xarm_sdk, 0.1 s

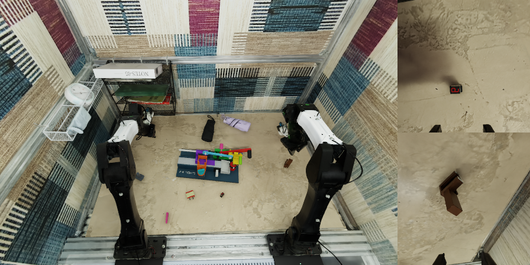R 356 -381 140, -13 -29 -95, 29 -92 25, 32. L 529 327 96, 51 -12 -85, -22 -98 1, 34. Camera -109 69 863, 63 0 -78, -2 -100 -1
right.set_servo_cartesian([355.7, -380.8, 139.7, 165.3, 11.7, 14.5])
right.set_gripper_position(307)
left.set_servo_cartesian([528.7, 327.3, 95.8, 179.1, -31.5, -12.0])
left.set_gripper_position(328)

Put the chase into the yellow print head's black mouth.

right.set_servo_cartesian([359.4, -381.0, 151.1, 167.1, 2.8, 0.7])
right.set_gripper_position(313)
left.set_servo_cartesian([529.8, 336.9, 90.1, 180.0, -30.1, -10.3])
left.set_gripper_position(330)
